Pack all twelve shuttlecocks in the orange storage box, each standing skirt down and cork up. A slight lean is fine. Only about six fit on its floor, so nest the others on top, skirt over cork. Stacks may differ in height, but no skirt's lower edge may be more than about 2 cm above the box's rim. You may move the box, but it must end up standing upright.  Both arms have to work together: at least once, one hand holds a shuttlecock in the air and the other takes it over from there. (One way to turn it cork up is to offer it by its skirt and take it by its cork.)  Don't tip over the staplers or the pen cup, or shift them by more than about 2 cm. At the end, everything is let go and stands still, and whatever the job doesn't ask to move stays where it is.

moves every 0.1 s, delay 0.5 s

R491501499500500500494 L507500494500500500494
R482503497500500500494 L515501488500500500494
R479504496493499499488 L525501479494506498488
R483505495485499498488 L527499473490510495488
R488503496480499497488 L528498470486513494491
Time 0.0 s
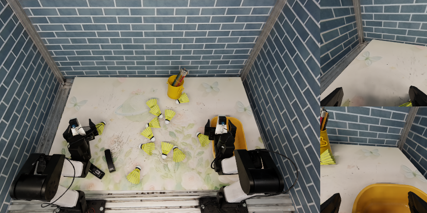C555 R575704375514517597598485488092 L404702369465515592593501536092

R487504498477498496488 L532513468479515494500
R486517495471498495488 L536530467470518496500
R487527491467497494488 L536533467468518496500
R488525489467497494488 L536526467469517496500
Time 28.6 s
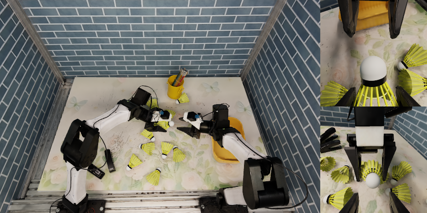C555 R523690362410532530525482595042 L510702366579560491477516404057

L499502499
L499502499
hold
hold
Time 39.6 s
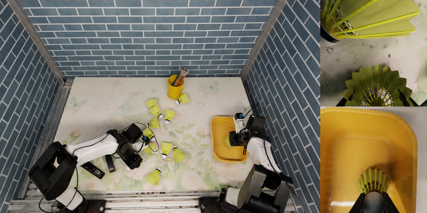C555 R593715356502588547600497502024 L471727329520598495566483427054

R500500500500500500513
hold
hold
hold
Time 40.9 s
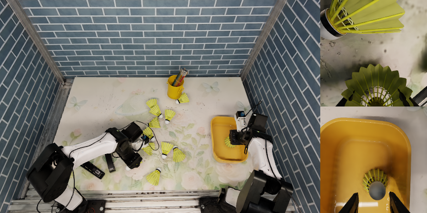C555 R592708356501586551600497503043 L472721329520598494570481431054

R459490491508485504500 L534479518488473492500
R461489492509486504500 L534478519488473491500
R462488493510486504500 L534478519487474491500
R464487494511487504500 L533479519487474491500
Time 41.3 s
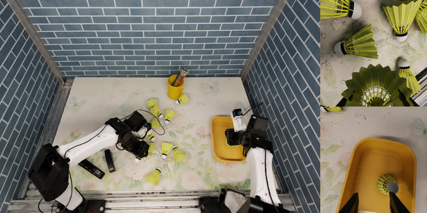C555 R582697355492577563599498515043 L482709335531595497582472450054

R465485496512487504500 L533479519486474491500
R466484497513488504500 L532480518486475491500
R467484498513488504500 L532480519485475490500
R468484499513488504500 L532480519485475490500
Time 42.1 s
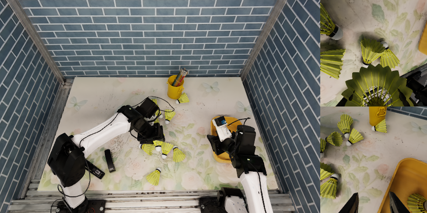C555 R558689348467560573590497543043 L501700345547588495588453504054

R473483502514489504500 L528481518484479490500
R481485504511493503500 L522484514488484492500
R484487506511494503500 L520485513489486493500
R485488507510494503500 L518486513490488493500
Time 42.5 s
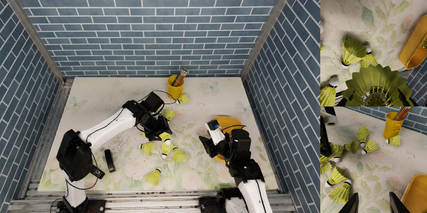C555 R548685346455550574583495555043 L510696350555583494580449532054

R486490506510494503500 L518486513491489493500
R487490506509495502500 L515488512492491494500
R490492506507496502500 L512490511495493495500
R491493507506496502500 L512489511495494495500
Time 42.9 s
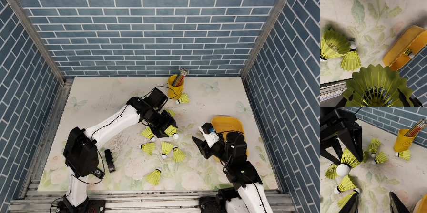C555 R540681344445540573577491563043 L516693353561579493569451554054

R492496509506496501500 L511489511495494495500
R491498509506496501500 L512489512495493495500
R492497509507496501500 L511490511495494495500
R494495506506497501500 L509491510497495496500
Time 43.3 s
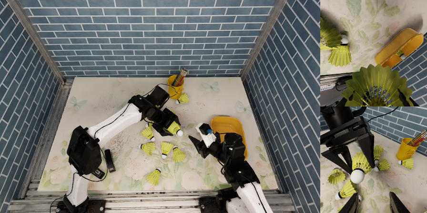C555 R536680345440534572573488567043 L520691355565576492561454565054

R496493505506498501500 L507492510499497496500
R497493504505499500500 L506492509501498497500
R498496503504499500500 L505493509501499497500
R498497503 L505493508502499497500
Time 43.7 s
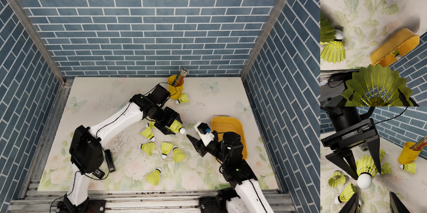C555 R534680347437531571571487569043 L522690356567574492556457571054

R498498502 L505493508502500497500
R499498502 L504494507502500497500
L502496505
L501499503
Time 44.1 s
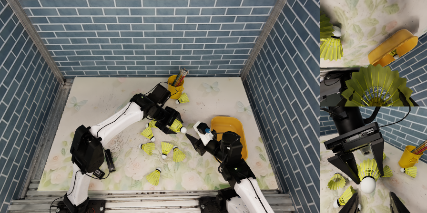C555 R533680348435528571570486570043 L523690357568573492553459574054

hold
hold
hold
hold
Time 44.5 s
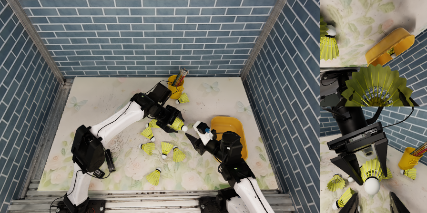C555 R532679348435526571570485570043 L524688358570571493552457574054

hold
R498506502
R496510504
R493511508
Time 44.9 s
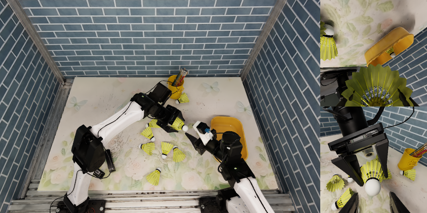C555 R532679348435526571570484570043 L525688358570571493552456573054

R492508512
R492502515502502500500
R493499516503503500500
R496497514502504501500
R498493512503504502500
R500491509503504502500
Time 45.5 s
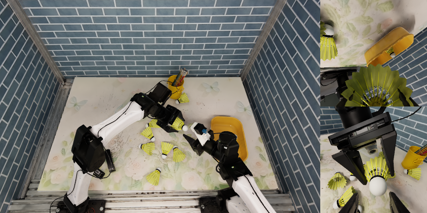C555 R530683349433528568568485572043 L525688358570571493552456573054

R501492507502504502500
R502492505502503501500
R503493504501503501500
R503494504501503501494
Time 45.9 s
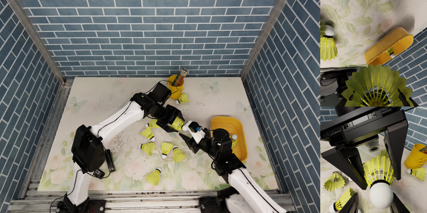C555 R527687352433530568567485573043 L525688358570571493552456574054

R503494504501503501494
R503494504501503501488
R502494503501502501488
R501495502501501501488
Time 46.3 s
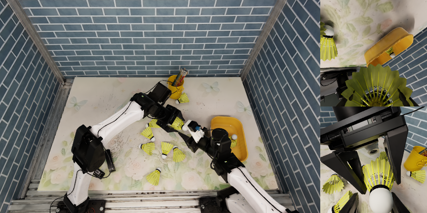C555 R526686353433529568567484572043 L525688358570571493552456574054

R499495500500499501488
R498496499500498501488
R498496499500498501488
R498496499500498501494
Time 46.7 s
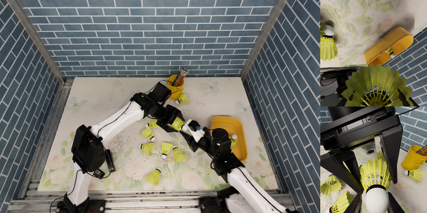C555 R527686354435529571569484570031 L525688358570571493552456573054

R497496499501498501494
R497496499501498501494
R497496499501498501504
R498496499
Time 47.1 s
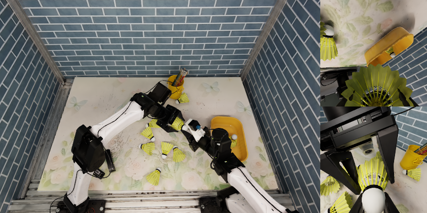C555 R527686354436529571570484569025 L525688358570571493552456573054

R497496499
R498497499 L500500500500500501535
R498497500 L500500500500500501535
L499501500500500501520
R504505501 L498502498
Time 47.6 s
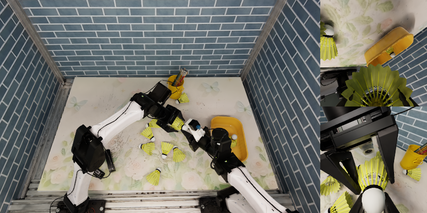C555 R527686354436529571570484569025 L525688358570571492552456573054

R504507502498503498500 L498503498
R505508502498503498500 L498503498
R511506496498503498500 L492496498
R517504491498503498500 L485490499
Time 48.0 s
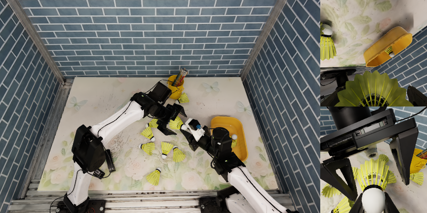C555 R526683354433526569568485572025 L525687359571570493552456573088

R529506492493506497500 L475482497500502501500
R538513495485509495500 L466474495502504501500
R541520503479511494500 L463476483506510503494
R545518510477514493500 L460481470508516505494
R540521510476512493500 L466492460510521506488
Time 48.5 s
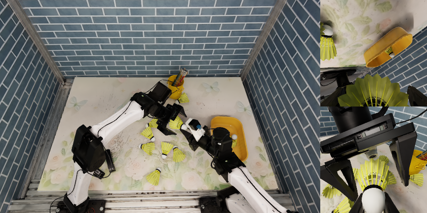C555 R527682353433525570568484571025 L524688358570571493552456573088

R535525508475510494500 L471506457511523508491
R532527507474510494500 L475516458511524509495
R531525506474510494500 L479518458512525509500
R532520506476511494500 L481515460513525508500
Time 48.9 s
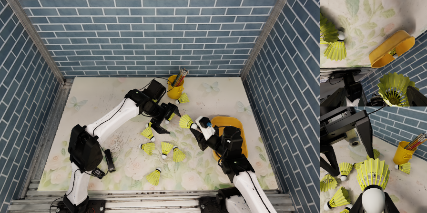C555 R539680354442532575576489564025 L517686358567574491557457570084

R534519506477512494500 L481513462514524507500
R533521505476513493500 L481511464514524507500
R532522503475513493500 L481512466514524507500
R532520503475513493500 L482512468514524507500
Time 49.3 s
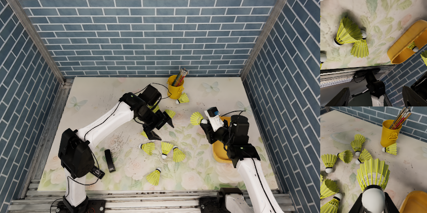C555 R550684360454551573584497554025 L509689347558580484573457553074

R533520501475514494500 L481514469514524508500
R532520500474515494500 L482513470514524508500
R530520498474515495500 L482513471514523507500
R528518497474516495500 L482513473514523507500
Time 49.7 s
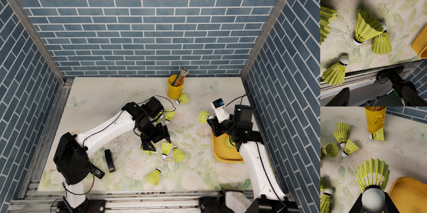C555 R560687366466567566590502543025 L504696336546586480587460529074

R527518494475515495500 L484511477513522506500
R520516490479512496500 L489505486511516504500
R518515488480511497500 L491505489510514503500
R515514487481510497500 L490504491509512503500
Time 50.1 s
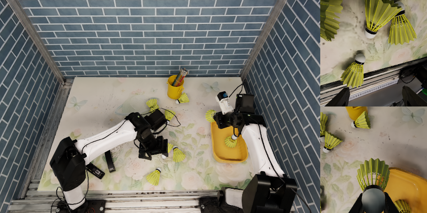C555 R569689371479580556595503531025 L500703325533592480594467502074

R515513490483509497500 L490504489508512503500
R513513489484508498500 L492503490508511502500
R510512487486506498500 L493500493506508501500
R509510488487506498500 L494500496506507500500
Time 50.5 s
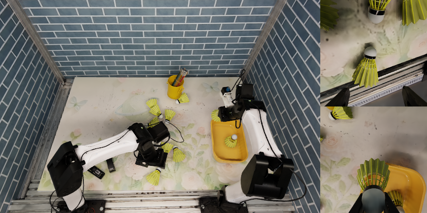C555 R575691374489589543598503518025 L497708318522596482595474480074

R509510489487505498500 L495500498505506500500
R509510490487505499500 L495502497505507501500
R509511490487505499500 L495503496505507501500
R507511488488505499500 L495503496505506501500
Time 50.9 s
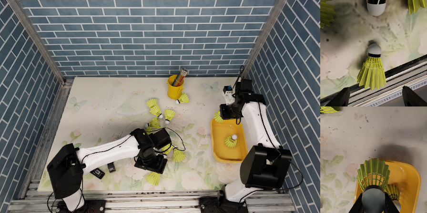C555 R579692375495594535599502511025 L495711314516598485593480468074

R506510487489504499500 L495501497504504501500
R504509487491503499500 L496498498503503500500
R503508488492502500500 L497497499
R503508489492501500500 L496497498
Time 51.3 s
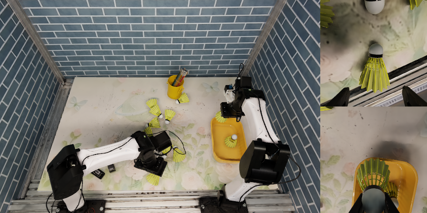C555 R580692376497595530600501507025 L495713314514598488591482462074

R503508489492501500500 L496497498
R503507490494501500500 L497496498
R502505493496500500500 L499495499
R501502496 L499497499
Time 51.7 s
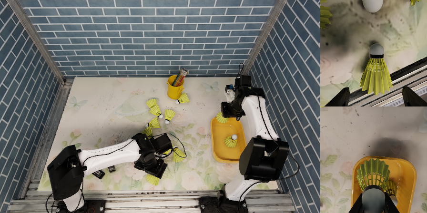C555 R581693376499596527600500504025 L494714314513599490589484458074

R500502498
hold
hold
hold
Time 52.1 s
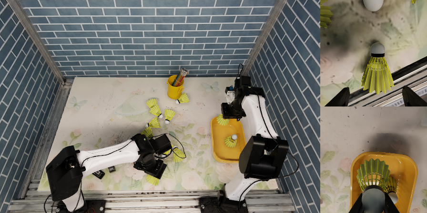C555 R582694374499598522600501503025 L494714313513599491589484457074

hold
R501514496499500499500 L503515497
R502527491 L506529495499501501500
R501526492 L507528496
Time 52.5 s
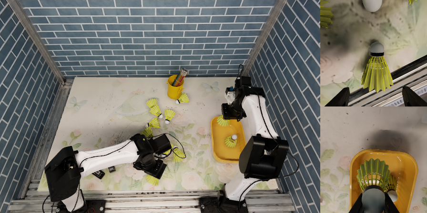C555 R582695373499598521600501502025 L494713313513599491589484456074

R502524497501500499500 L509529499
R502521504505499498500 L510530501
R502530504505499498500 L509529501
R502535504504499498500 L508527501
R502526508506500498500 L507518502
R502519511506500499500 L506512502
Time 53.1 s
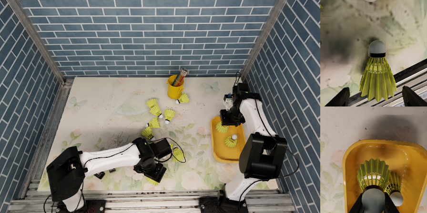C555 R582704369499599514600501502025 L494719311512599490588485455074

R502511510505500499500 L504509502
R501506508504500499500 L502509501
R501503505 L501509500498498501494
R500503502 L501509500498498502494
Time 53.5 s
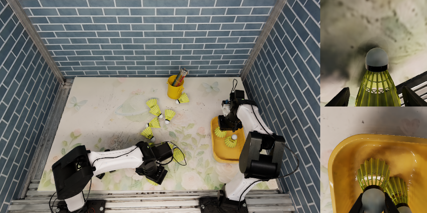C555 R582714367499599514600500502025 L495725311512599490587485454074

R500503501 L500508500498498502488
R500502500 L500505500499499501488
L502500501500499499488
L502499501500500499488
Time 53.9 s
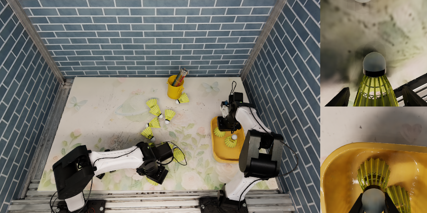C555 R583717369500598518600500502025 L496726311514599491587484454073

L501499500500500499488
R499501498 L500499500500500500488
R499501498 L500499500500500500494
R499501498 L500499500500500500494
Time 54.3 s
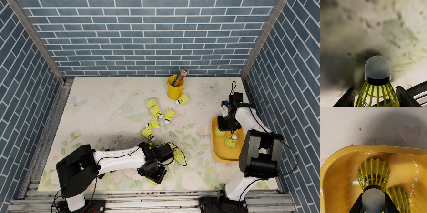C555 R583717370500598518600499502025 L496728311512599490588485455057

R499501498 L500499500500500500494
R499501498 L500499500500500500504
R500501498499500500519
R500501498499500500519
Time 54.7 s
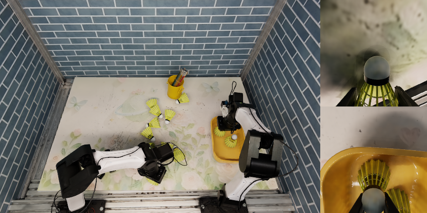C555 R583717370500598520600499502024 L496728311512599490588485456054

R500500499499500500513
R500497503
R500496503
R500496503
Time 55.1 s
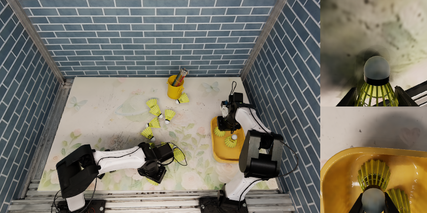C555 R583718370500598520600499502027 L496728311512599490588485456054

R498482503501499503500 L500486501500501499500
R496468503501499505500 L501473501
R486461499502498513500 L508459509502506492500
R475461490501497521500 L514448517505510485500
